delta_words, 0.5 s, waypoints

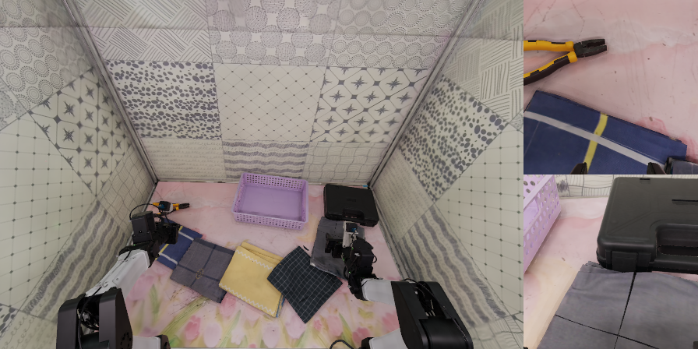R 338 800 437, 0 39 92, 100 2 -1, 92. L -326 761 449, 5 65 76, 100 1 -8, 36. Camera 888, 2 72 70, 100 -3 0

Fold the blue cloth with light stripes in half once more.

L left 74 down 6 away 3 tipnear 23 cw 16 tipleft 6 open 1
